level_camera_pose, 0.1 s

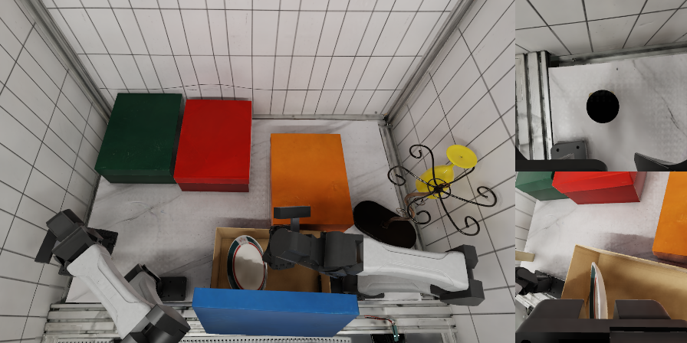R 33 765 141, -53 77 34, 85 48 23, 4. L -413 840 154, -41 91 4, 10 0 99, 74. Camera 959, 1 89 46, 100 -1 0
R508691285447577534585548523004 L397710288459591504510500599074

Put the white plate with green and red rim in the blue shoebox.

R505700284450579535586545522000
